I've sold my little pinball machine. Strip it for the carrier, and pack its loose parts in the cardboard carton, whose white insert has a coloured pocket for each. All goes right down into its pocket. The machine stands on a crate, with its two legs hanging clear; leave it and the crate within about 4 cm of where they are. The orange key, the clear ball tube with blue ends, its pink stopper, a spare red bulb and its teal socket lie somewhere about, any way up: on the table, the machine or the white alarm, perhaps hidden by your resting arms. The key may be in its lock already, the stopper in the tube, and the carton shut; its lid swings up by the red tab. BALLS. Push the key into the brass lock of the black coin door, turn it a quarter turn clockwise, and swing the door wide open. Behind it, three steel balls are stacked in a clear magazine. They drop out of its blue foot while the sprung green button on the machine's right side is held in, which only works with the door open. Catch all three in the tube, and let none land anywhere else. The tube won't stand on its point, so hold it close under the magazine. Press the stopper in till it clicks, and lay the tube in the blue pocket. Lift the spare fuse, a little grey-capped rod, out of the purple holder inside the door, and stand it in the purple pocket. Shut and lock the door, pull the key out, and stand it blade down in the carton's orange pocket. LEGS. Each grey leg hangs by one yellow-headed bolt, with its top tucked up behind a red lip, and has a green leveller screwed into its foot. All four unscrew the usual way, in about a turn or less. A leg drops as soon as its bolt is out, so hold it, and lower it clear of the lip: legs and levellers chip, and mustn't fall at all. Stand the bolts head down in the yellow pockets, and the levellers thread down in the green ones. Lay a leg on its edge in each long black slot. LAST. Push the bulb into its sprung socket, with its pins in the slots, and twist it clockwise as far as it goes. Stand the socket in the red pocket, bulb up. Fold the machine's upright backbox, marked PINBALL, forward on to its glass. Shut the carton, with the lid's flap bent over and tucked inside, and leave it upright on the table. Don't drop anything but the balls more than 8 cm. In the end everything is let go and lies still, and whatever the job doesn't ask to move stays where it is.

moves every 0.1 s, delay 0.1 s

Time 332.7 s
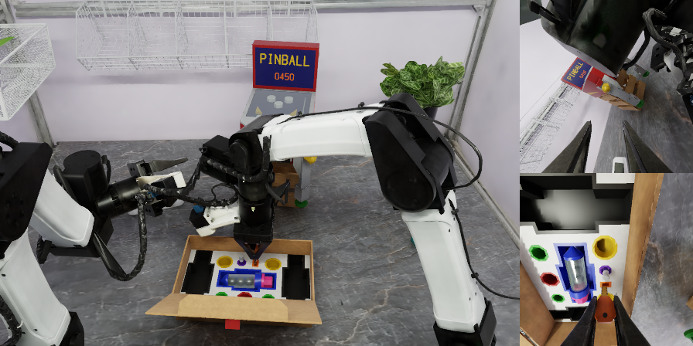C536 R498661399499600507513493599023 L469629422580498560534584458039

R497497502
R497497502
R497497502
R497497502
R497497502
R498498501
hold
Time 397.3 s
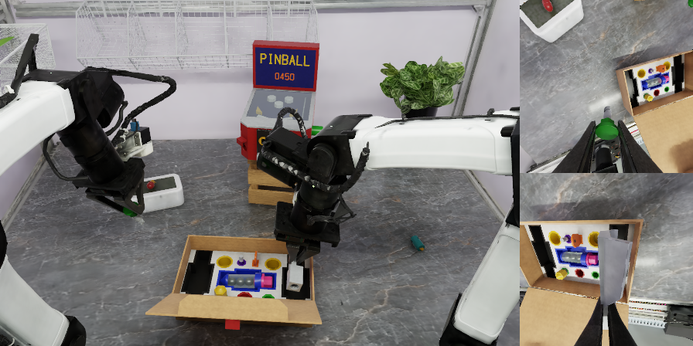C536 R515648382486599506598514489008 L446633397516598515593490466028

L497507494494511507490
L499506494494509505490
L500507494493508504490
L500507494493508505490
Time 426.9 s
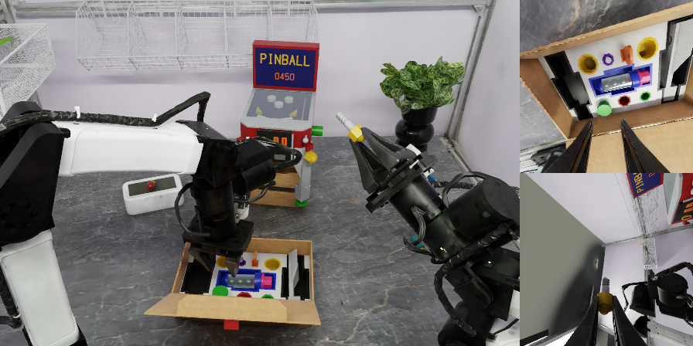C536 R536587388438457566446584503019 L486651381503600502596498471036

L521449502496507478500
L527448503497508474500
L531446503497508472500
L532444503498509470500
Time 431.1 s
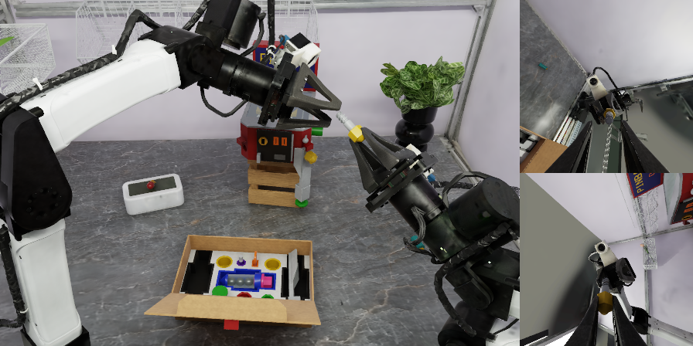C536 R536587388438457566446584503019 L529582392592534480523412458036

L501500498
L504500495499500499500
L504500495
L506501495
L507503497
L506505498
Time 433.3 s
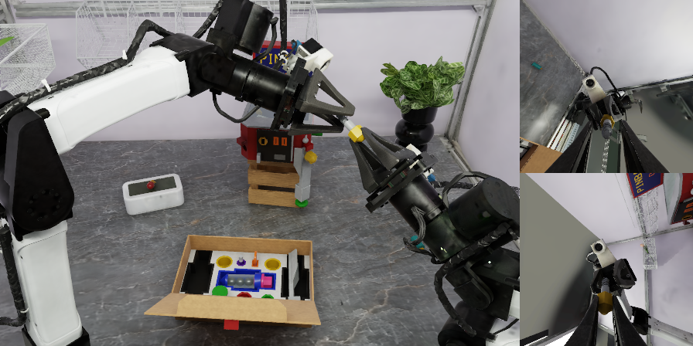C536 R536587388438457566446584503019 L534583390592533479522412458036

L500500499500500500471
L500500500500500500487
hold
hold
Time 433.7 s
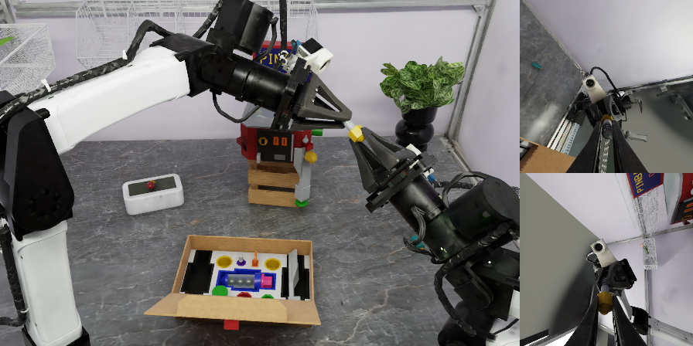C536 R536587388438457566446584503019 L534583390592533479522412458012

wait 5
R501500500500500500514
R500500500500500500514
R500500500500500500511
hold
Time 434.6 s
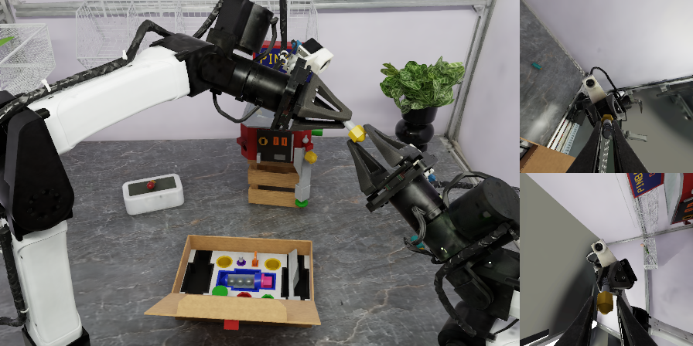C536 R536587388438457566445584503031 L534583390592533479522412458012

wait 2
R503503497
R506506493
R511520495499501496500
R514535499497503492500
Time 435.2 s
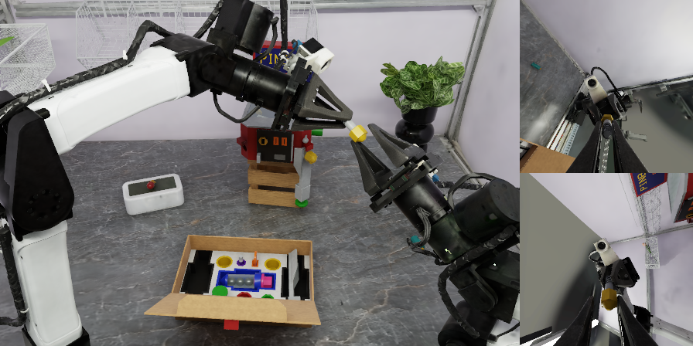C536 R537586386439456565444583504032 L534583389592533478521412458012

R506544515495505487500 L490512505504499503490
R494550528492504482500 L481523508508499507490
R482555537489502479500 L474531509511499509490
R480555537489500479505 L470529507514500509490
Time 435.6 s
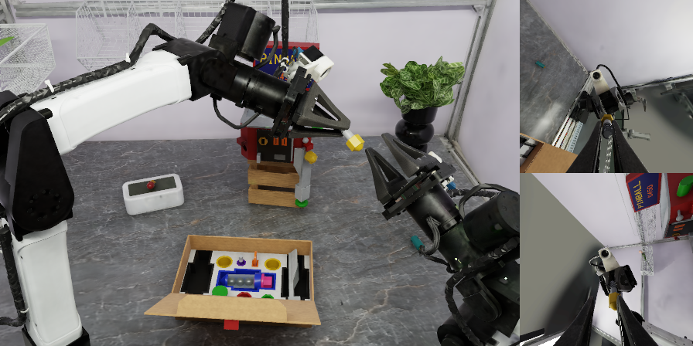C536 R542595392441465572454589506032 L532590391590539480526415455012

R483546533493499482505 L469527503516501509490
R487537529497500484500 L469522500517502508490
R490532528500501485500 L468520500518502508490
R491529527501502485500 L468522501518502509490
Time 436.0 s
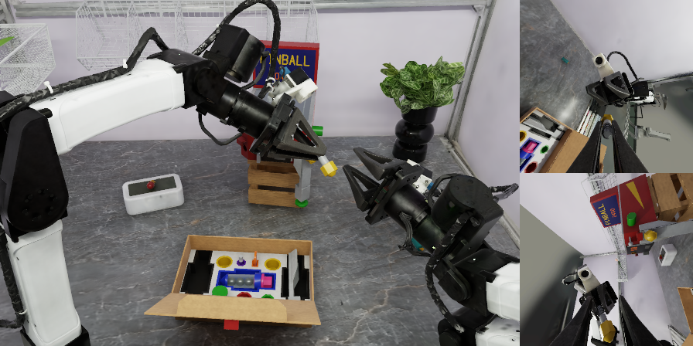C536 R537608403437483576469595496036 L525601392586549483534423446012

R494524525503503486500 L470522502517502509490
R495521526504503486505 L470523502517503509490
R496516528505503486505 L470523503517503509490
R496513530505504486500 L470522503517502509490
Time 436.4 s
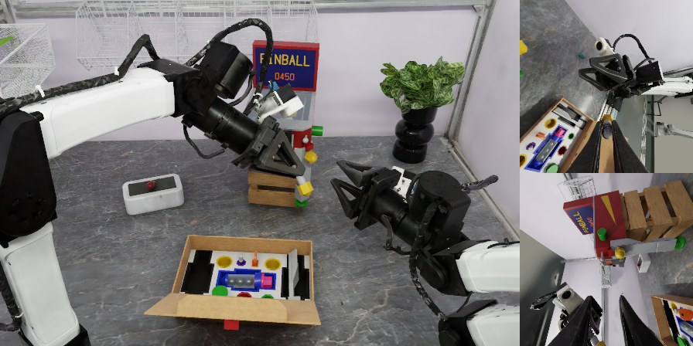C536 R535622412437499578485598489039 L517611393580560489540435436012

R490508532505503488500 L469523503518502509490
R485504533506502490500 L469524503518502509490
R484504533505502492500 L471521505518502508490
R491501521505502495500 L472521508519502508490
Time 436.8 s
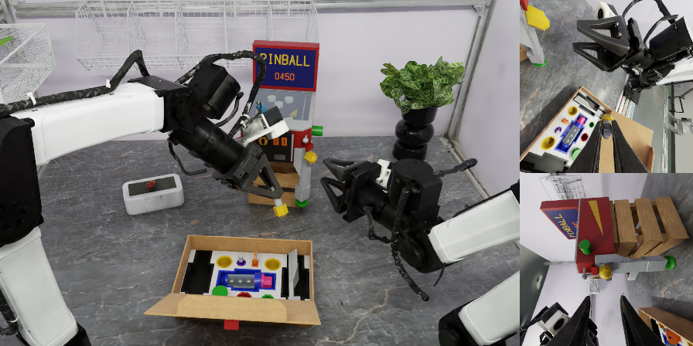C536 R531628423439508579497599488040 L508623393572569495545448427012

R497497508505502497500 L473522510520503508490
R501495501504502498500 L475518509519503507490
R501497501503502498500 L475519510519502508490
R501498501502501499500 L474520511520502508490
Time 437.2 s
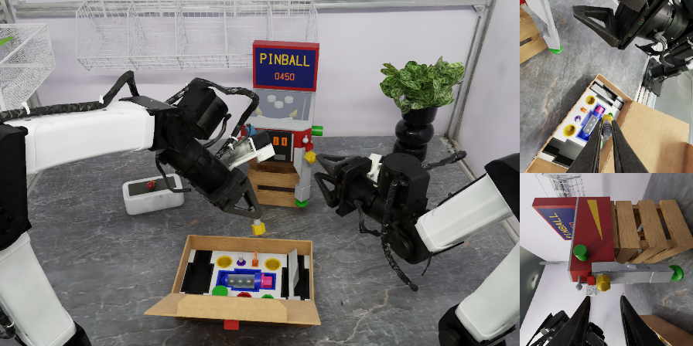C536 R529628426439508579500600490040 L500634394564577503548463420012

R501498501 L476518511519502507490
L475519513519502508490
L476518514520502508490
L477517513519502507490
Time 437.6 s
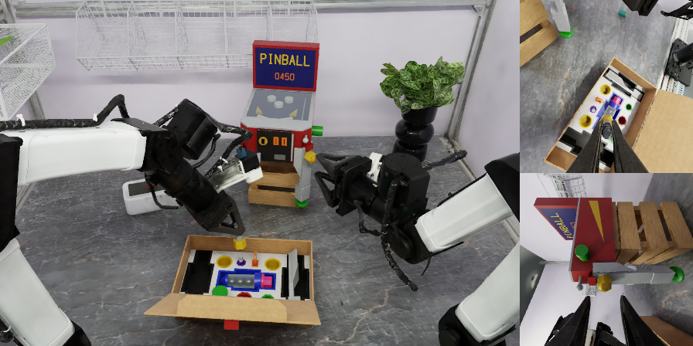C536 R529628427440507580501600492040 L492644395556582512548479415012

L482515512517501504490
L489511512515501501490
L494507511512500499490
L497503510511500498490
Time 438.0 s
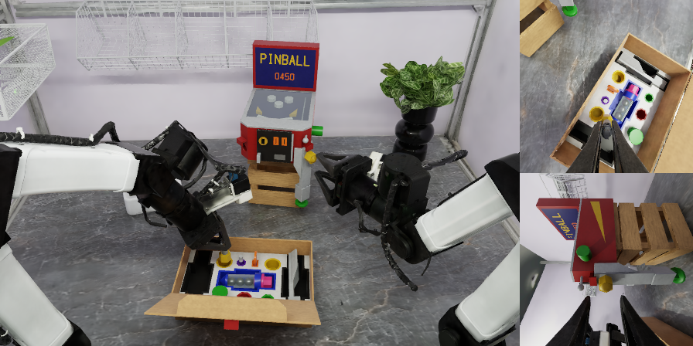C536 R529627427440507580501600492040 L486654396550584520547492412012

L498499510510500498490
L498497509509500497490
L499496508508500497490
L498497507507499497490
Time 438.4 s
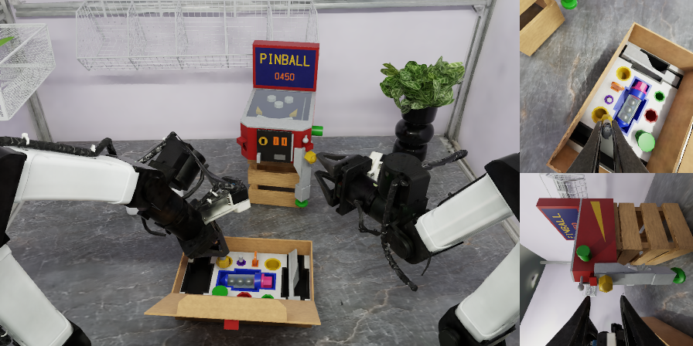C536 R529627427440507580501600492040 L485658396550583524546497411012

L498497506506499498490
L498499505505499498490
L497498504504499499490
L497497503503499499490
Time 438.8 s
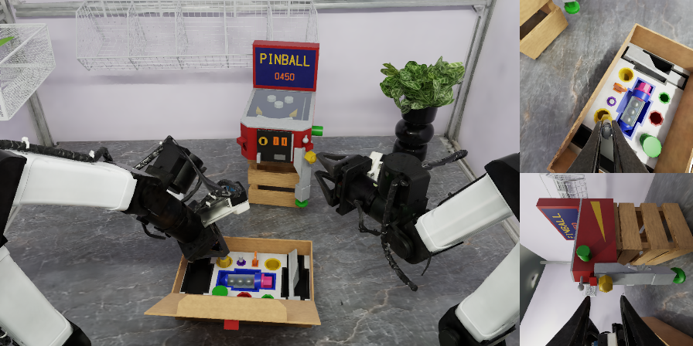C536 R529627427440507580501600492040 L485659397552581527546500411012

L497496502
L497496502
L497496502
L498496502
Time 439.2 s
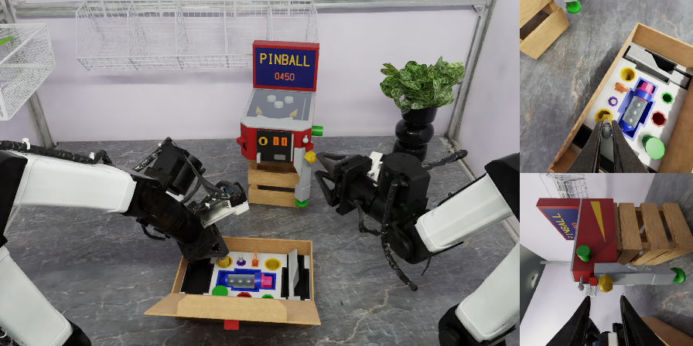C536 R529627427440507580501600492040 L484659398552581528547501412012

L500495501
L500497500
hold
hold
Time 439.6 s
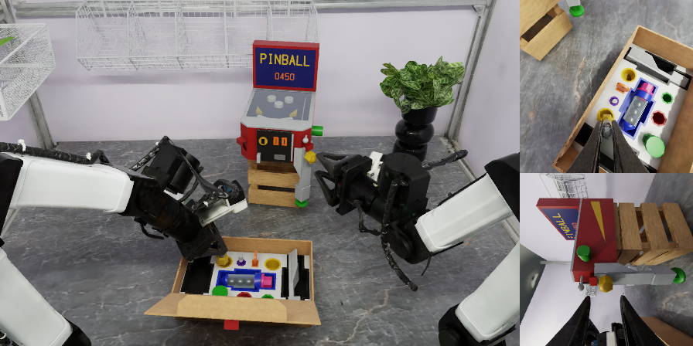C536 R529627427440507580501600492040 L484658398552580529547502412012

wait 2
L501501502
L501502503499500501490
L501503503
L502505504498500501490
L502505504
L502503504
L502500504
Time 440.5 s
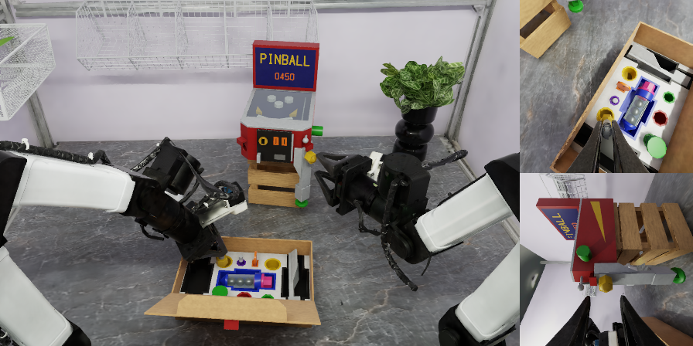C536 R529627427440507580501600492040 L484659398551581529547501412012

L502500503
L502500503
L503500503
L503499503
L502499502
hold
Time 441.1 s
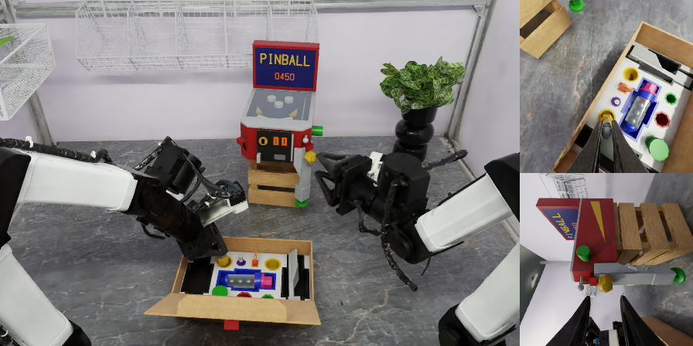C536 R529627427440507580501600492040 L484659399551581528547501412012

hold
hold
L501502500499500501490
L501504500
L501507500497500502490
